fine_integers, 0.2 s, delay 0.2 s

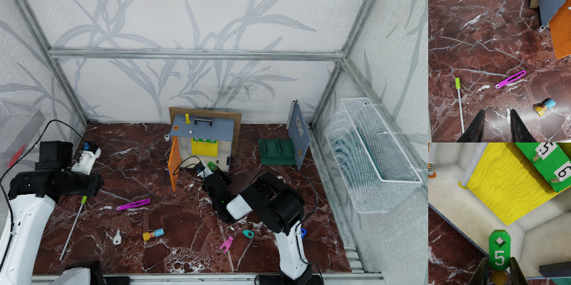R 410 -68 73, 94 7 -33, 27 -74 62, 21. L 254 305 239, 53 -9 -84, -19 -98 -1, 29. Camera -151 -43 902, 65 -2 -76, -1 -100 2
41010,-6820,7276,21247,8772,15569,2084,25407,30531,23855,29618,-2931,8639,2939

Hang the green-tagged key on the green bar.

43193,-4746,11229,20693,3710,19497,0,25380,30529,23845,29623,-2906,8631,2874
